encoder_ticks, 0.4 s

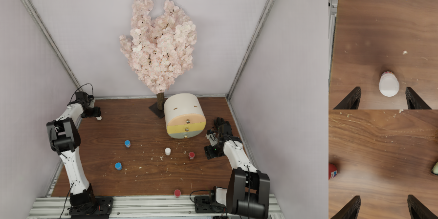R joints -11 74 42 -45 -6 -24, 245 -332 60, 24 6 -97, 23 -97 -1, 66. L joints 13 132 108 -39 3 9, 545 428 59, 46 5 -89, 7 -100 -2, 66. Camera -121 -76 890, 64 2 -77, -1 -100 -3
1918,2895,2530,1540,1978,1778,66,2195,3548,3281,1609,2083,2152,66

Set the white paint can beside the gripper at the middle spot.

1918,2895,2530,1540,1978,1778,66,2196,3549,3287,1608,2118,2167,66
